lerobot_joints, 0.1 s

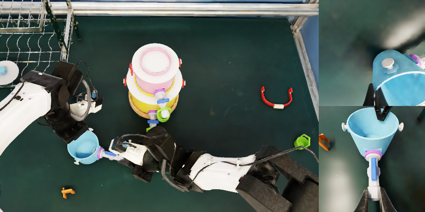R joints 52 103 40 23 -17 -14, 226 55 41, 22 75 -62, 96 -29 0, 18. L joints -18 103 72 -61 6 28, 288 192 67, -8 -8 -99, -72 -69 11, 4. Camera -4 4 866, 43 -6 -90, -3 -100 5
{"right_j1.pos": 51.9, "right_j2.pos": 103.1, "right_j3.pos": 39.7, "right_j4.pos": 22.9, "right_j5.pos": -17.3, "right_j6.pos": -14.4, "right_grip.pos": 19, "left_j1.pos": -18.2, "left_j2.pos": 103.5, "left_j3.pos": 71.7, "left_j4.pos": -61.0, "left_j5.pos": 6.2, "left_j6.pos": 28.2, "left_grip.pos": 4}

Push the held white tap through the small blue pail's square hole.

{"right_j1.pos": 52.0, "right_j2.pos": 102.6, "right_j3.pos": 41.5, "right_j4.pos": 16.1, "right_j5.pos": -16.6, "right_j6.pos": -15.6, "right_grip.pos": 6, "left_j1.pos": -18.3, "left_j2.pos": 103.5, "left_j3.pos": 71.8, "left_j4.pos": -61.1, "left_j5.pos": 5.5, "left_j6.pos": 28.3, "left_grip.pos": 0}
